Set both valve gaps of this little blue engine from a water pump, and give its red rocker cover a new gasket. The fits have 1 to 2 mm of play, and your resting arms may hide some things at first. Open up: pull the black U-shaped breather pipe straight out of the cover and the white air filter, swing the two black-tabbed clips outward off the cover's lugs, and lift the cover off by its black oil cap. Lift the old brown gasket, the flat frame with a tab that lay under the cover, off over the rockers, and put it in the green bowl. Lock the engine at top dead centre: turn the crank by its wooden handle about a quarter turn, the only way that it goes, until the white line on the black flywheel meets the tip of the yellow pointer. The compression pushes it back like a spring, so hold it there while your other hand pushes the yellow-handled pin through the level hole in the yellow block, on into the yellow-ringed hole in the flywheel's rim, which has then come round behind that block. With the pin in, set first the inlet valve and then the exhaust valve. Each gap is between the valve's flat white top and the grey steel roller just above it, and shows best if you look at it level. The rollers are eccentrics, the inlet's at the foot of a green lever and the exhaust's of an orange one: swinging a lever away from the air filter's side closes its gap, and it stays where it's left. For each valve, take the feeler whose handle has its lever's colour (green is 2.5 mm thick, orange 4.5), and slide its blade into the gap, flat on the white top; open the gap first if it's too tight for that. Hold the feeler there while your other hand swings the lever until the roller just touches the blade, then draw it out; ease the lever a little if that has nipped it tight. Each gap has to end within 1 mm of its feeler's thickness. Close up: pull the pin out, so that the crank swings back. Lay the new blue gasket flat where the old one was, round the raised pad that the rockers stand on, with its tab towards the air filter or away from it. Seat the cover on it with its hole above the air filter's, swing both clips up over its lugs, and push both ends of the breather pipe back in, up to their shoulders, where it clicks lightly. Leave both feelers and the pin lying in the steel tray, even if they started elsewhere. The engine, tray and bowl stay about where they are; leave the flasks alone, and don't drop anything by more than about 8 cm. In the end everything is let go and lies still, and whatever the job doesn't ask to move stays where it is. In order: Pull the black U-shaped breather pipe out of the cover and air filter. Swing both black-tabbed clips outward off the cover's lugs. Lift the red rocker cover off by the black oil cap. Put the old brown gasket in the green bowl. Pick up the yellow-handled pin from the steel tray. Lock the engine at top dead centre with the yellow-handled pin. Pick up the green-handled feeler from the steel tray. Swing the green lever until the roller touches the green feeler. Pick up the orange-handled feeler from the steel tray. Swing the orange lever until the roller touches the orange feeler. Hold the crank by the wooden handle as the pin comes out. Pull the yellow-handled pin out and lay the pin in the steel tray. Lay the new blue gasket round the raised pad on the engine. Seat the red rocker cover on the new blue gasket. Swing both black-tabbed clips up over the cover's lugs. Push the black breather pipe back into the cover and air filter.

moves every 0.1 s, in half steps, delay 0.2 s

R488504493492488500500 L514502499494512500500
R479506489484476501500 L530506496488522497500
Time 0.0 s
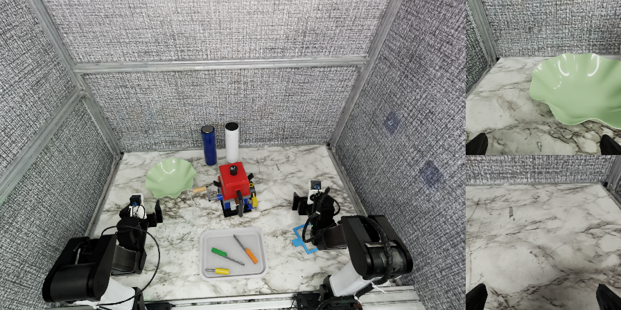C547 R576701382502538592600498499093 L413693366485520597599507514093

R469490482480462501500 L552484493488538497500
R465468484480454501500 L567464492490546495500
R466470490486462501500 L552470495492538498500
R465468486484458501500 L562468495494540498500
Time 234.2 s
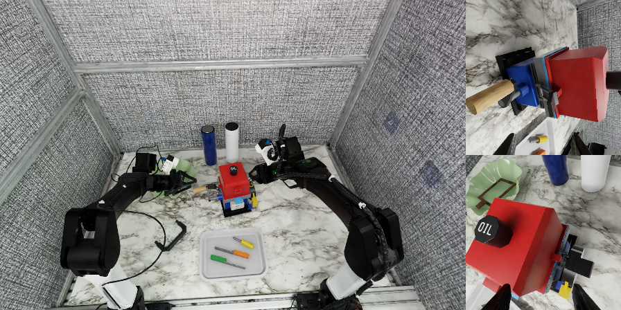C547 R522668384438567541576537554052 L462679379583546532549413498046

R522494531477510547495 L533520490475500475500
R518504529477510547495 L523512487485502483500
R518510529477512547500 L517508489491504489500
R513514527479512547500 L515506491496504494500
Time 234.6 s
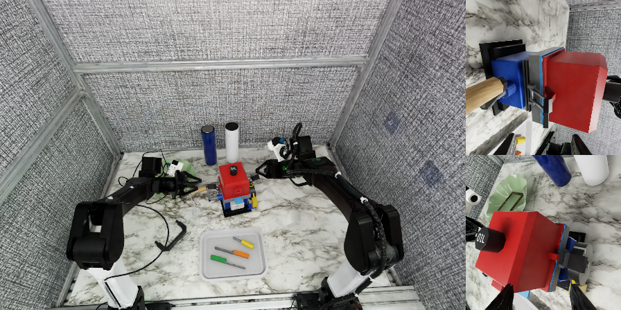C547 R526669387427558537568560541046 L466682380587539529537408511046

R511512527481512547500 L515508491496506496500
R506510528483512549500 L513508491498506496500
R506508530485512549500 L513508489498506496500
R506506528487512547500 L511506491
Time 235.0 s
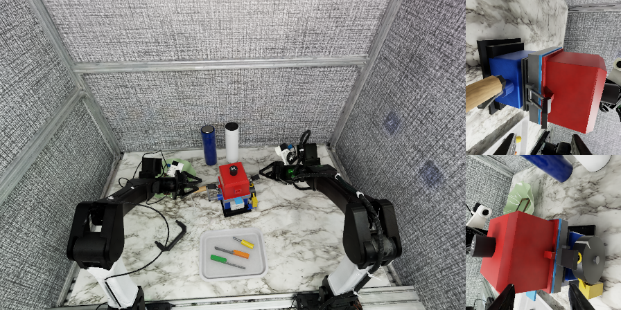C547 R529676387419547534556579525045 L466682380588538529536407513046

R508504529487512547500 L506504492
R507490526496508534500 L504504496
R507488524501508524500
R507486522505506516500
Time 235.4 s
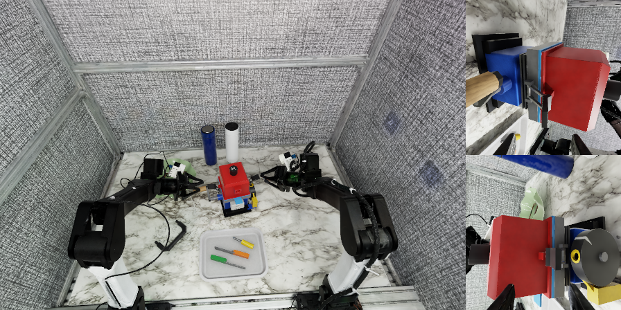C547 R529683388412534534539592509045 L467682379589536527534407512046

R509494519505506512500
R511504517502506508500
R513506517502506506500
R513506517502506506500
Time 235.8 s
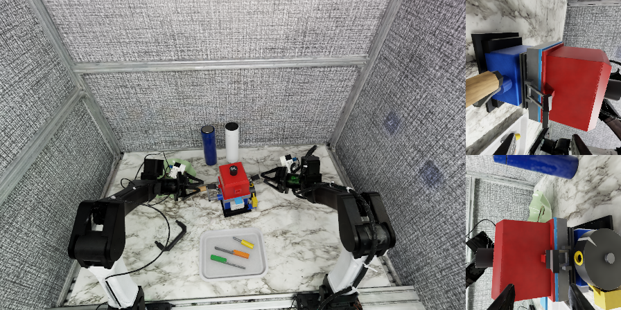C547 R529683388411529535533594507045 L468683379589536527534407512046

R513508515502506506500
R511508515502506504500
R509500517504504502500
R509494519508504502500
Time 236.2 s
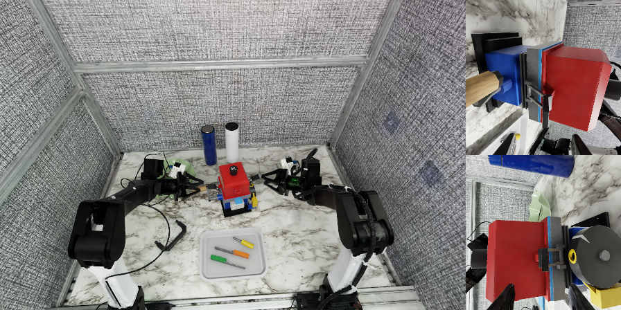C547 R530686388411528535531595503045 L468683379589536526534407512046

R509492519508504500500
R509492517508504500500
R509494517508504500500
R509494517508504500500
